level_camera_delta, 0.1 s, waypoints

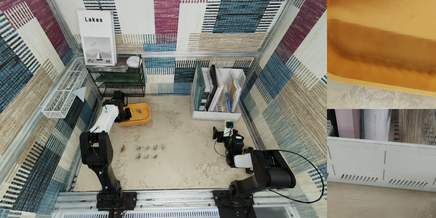R 371 806 479, 0 26 97, 100 -4 1, 89. L -245 774 529, 0 95 31, 95 -10 31, 21. Camera 904, 0 79 62, 100 0 0

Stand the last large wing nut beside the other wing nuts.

R500500500500500500500 L513496533505474492502
